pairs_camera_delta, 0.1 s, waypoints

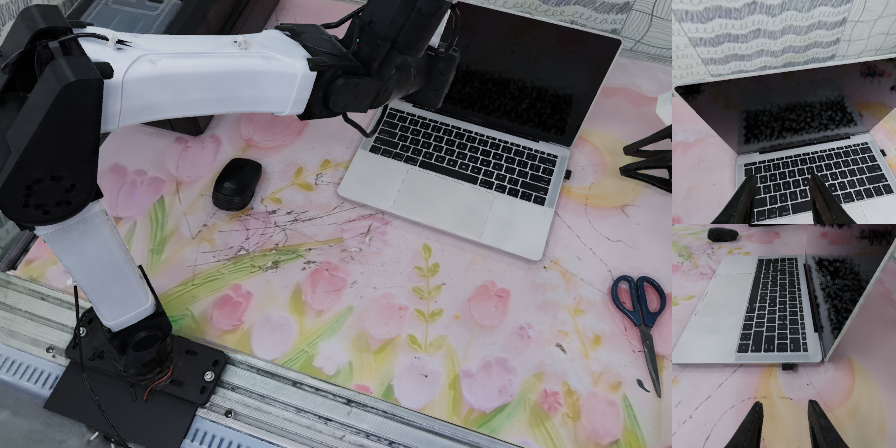R 406 -87 771, -79 -2 61, 39 -78 48, 35. L 120 -208 707, 47 -35 81, 84 46 -29, 40. Camera 699, -3 -52 -85

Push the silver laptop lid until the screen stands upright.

R: position x=-1 y=+0 z=+0 rotation rx=+0.5 ry=-0.2 rz=+0.4 grip=+1 | L: position x=-3 y=+14 z=-4 rotation rx=-0.7 ry=+0.7 rz=+0.2 grip=+1
